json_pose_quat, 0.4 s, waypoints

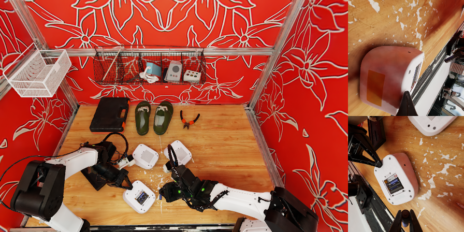R 165 1 91, 21 70 -68, 42 -69 -59, 9. L 192 146 67, -27 -66 -70, -25 -65 71, 0. Camera -110 -45 873, 67 0 -75, 0 -100 0
{"right": {"position": [0.165, 0.001, 0.091], "rotation": [0.357, -0.902, -0.164, -0.179], "gripper": 0.009}, "left": {"position": [0.192, 0.146, 0.067], "rotation": [0.379, 0.906, -0.172, -0.077], "gripper": 0.000}}

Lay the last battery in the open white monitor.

{"right": {"position": [0.170, 0.043, 0.090], "rotation": [0.295, -0.952, 0.063, -0.055], "gripper": 0.000}, "left": {"position": [0.190, 0.152, 0.058], "rotation": [0.358, 0.913, -0.175, -0.083]}}
